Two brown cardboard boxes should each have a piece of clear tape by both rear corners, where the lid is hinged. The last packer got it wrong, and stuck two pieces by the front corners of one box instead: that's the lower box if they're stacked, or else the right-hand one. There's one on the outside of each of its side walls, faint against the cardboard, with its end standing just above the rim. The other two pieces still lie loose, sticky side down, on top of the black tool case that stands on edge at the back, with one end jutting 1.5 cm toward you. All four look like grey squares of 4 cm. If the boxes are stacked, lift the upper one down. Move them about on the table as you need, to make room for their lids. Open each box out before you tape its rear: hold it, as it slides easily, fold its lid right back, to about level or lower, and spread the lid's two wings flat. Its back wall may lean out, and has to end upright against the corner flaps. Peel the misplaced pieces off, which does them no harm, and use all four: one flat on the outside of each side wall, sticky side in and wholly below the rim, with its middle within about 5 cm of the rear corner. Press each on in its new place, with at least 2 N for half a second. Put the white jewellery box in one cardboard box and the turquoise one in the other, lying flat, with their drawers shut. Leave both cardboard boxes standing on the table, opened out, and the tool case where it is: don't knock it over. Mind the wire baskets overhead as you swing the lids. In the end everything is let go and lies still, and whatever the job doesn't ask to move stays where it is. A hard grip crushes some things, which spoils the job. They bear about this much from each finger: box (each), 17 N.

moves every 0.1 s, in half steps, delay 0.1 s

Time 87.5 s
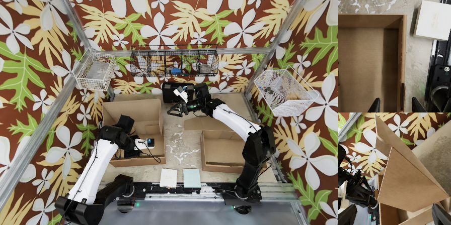C553 R492645363404527501519564574094 L454672315530595505506503400040

R498484535493502513500 L525522478495504489500
R497488529494502510500 L523516479495504491500
R497488524496500509500 L520514478494504492500
R497488524496500509500 L518514477494504492500
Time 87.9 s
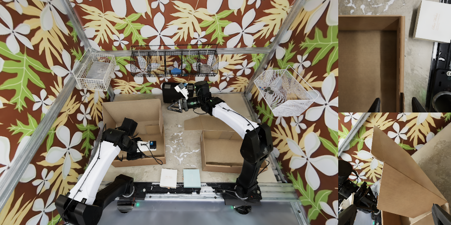C553 R492643366403524502518568571094 L456675315531595505505503400040

R498490526497500508500 L515516477492504493500
R498492526497500508500 L515516477492504493500
R497494520499500507500 L515508477494504492500
R498498514501500506500 L512504476494504492500
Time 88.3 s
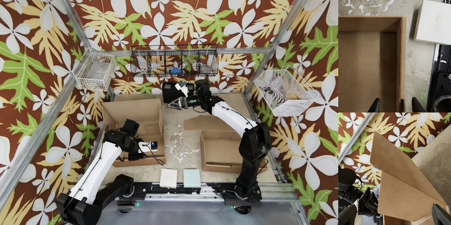C553 R492642369402522503517571569094 L457678315531595505506503400040

R498498510 L511500477494506492500
R497502508 L510498475492506493500
R499504507 L509500473492506493500
R499506507 L509500473492506493500
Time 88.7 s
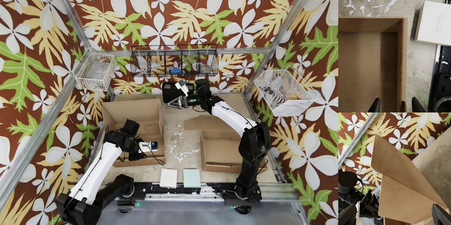C553 R492640370402520503517570569094 L458678315532595505506504400040

R499508507 L507500474493506495500
R500510504 L505500479494504496500
R499508503 L502500486495504498500
L500502491
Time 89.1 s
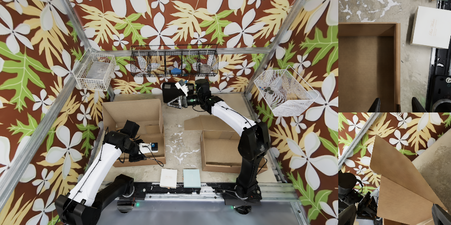C553 R491641371402519503516570570094 L459678313535594503504501400040

L498500496
hold
hold
hold
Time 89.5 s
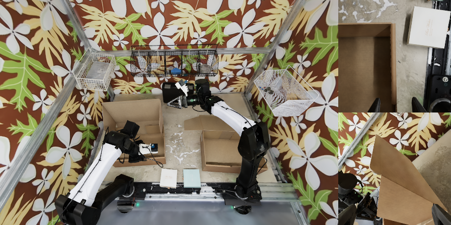C553 R491641371402519503515570570094 L459678312535594501503500400040

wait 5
R471508506502500499500 L506522504
R444514513506500499500 L514542506
R438512518509500500500 L514548506
R429500511507502501500 L520554512
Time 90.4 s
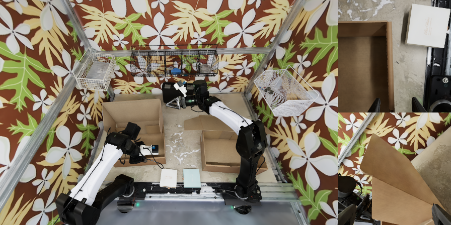C553 R487646372402521501516571569094 L460683310534594498501497400040

R434486507506504504500 L523560519506496499500
R435478509506506504500 L518548518505496502467
R431480510505506504500 L511526521507496501467
R451482509488510504500 L506506521509494500485
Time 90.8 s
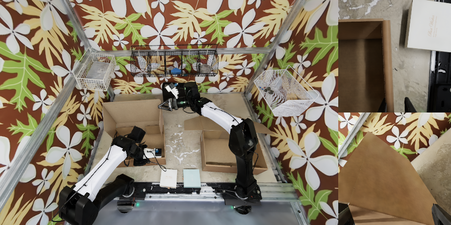C553 R477648372402520500515571569094 L462690311535594498501498400009

R472484507472512503500 L500504513505496502500
R488480508461514502500 L501504511
R494476510457514504500 L501504511
R495478482478510505500 L500504509
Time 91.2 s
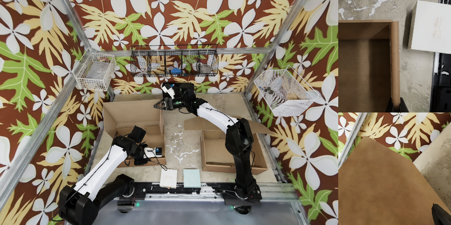C553 R474649372402521501518582554094 L463690312535594500502499400009

R496482457502506504500 L499504507
R499482431519502502500 L498504505
R498462416533498503500 L498504505
R497466405533494503500 L498504505
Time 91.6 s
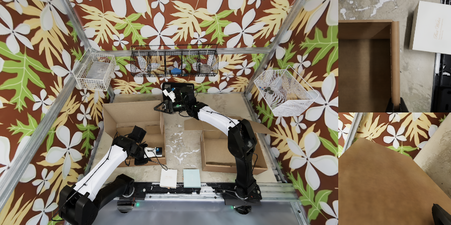C553 R474652368402521503520582554094 L463690312535594500502499400009

R496468403533494503500 L498504505
R496470403533492503500 L500504504
R495472402533492503500 L500504504
R494464449509496504500 L500504504
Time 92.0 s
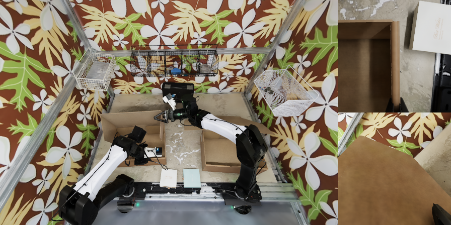C553 R474652355402521504519572567095 L463690312535594500502499400009

R492456497485502505500 L500504504
R491452536467506506500 L500504504
R492450554456506507500 L500504504
R493456557452506507500 L499504503
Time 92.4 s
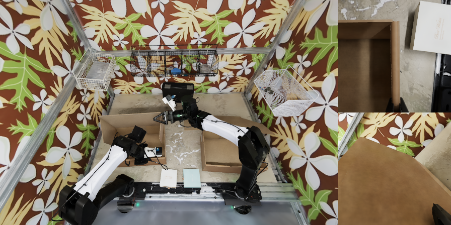C553 R474650355402522505520576562095 L463690312535594501503500400009

R495462556447506507500
R496468558446508505500
R496472558445508503500
R497478560445508503500
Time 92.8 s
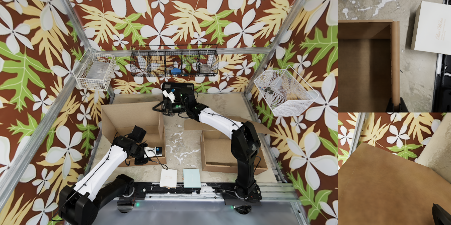C553 R473648366402521504521589540095 L463690312535594501503500400009

R497482560446508505500
R497488560446508505500
R498492562446508505500 L499504498
R497500560446508505500 L499504498
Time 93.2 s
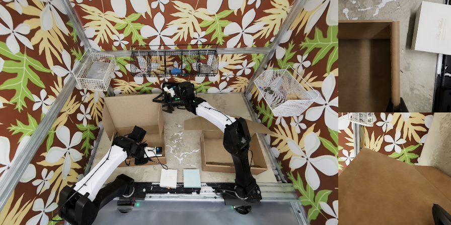C553 R472649379402521504521597510095 L463690313535594501503500400009

R497506560445508503500 L499504498
R498512557445508503500 L499504498
R498516557445508503500 L499504498
R499522555443510502500 L499504498
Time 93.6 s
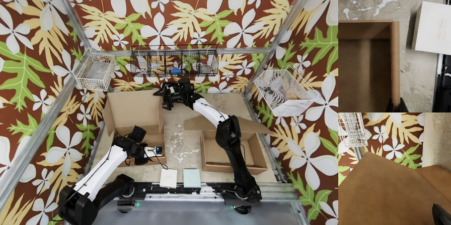C553 R472653388402521503520597486095 L463690313535594502504500400009

R499524555443510502500 L499504498
R501512533458506501500 L499504498498502501521
R502498513474504502500 L498504496498502501521
R500500500500500500500 L500500500500500500512
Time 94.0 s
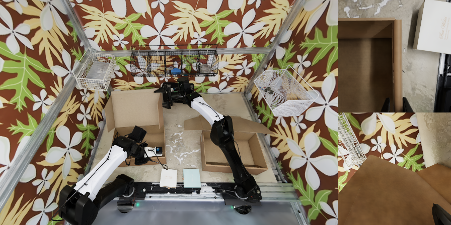C553 R472658395402521503519592466095 L463692313533594502504501400029

R500500500500500500500 L500500500
R498500496
R498498496 L500500496
R498494496 L500496496
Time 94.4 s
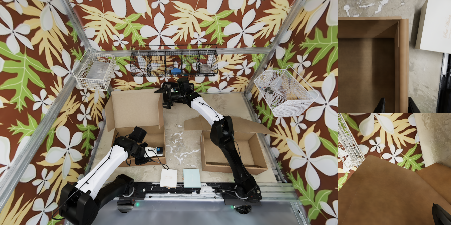C553 R472659395402522503519592465095 L463692314533594503504502400029

R498490496 L499496494
R497486495 L499496494
R499486494 L498496492
R499484494 L498494492
R499482494 L498496492
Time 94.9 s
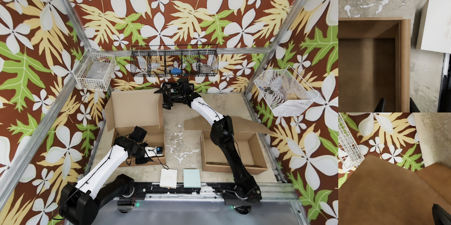C553 R472659395402522503520591465095 L463692314533594503504502400029

R499476494 L501494493
R501474493 L502494495
R501472493 L504494498
R501472493 L503496501
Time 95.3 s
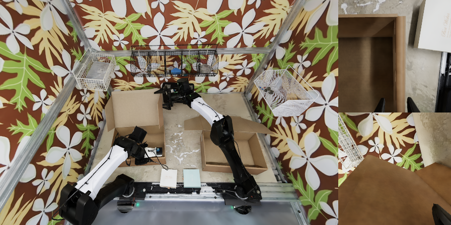C553 R472660395402522503520591464095 L462692313533594502503501400029

R501470493 L504496503
R501470493 L504496503
R501470493 L504496503
R501470493 L504496503
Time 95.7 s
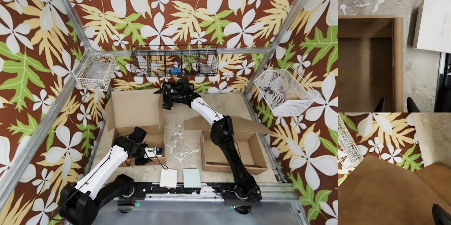C553 R472660395403522502520591464095 L462692313533594501503500400029

R501470493 L502496504
R529464492 L502496504
R559456492
R581450492506500504500
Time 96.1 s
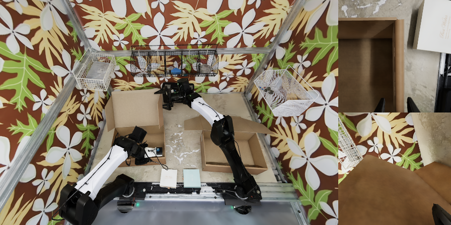C553 R473660393403524501521590461095 L463692313534594502503501400029

R572444499512500505500
R555452490517496503500 L491472500
R536466473522488500500 L481444498
R529480456523484497500 L476420497498500501500
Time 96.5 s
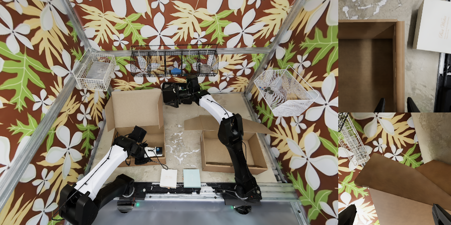C553 R484654395403523505520591464095 L462690313534594502503501400029

R519484463519486497500 L478444489
R517484458525484496500 L476450488495502503540
R513484451532482497500 L471450492494500505540
R511486447533480494500 L471442504497498504531
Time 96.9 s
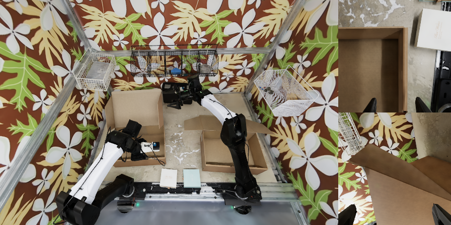C553 R487654388403525499525594475095 L459677315535594505505504400068

R512484444536480495500 L476450528505494504511
R509482444538480494500 L478466545507490505506
R508486437538478494500 L480474562511488508500
R506488436538476494500 L477472574516486510500
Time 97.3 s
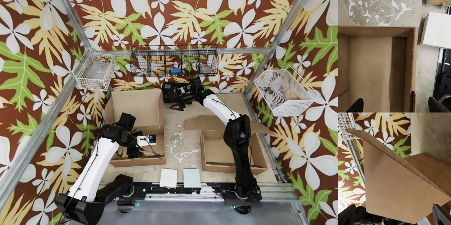C553 R489653383404529496529595489095 L457668321535593511508508401079

R503490436537476493500 L476470584521484510500
R505496435537476493500 L473468592525482510500
R504498451526482494500 L479480569518486509500
R505498453526484494500 L480480571521486510500
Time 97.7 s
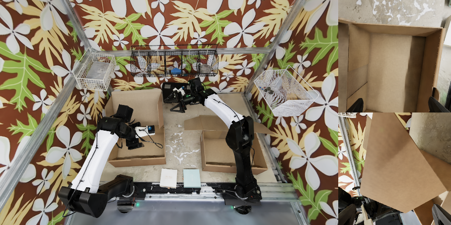C553 R490652373406533490532594509095 L455662333531592523515519403080

R505498453529484494500 L476476577521484510500
R508498444532482493500 L474468594525480510500
R504494455526486494500 L477476574520482508500
R504492455529484494500 L477476574520482508500
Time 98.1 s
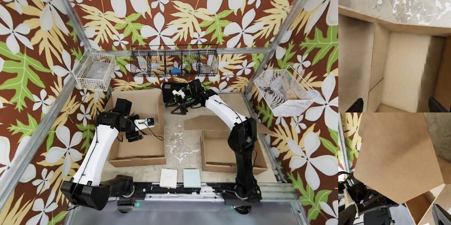C553 R491652367408537487534592522095 L454658343528590532519528406080

R506498454529484492500 L476472580522480507500
R508502446531482491500 L473464597526476507500
R505500457525486492500 L476476577522480507500
R505498457526486494500 L476474577522480507500
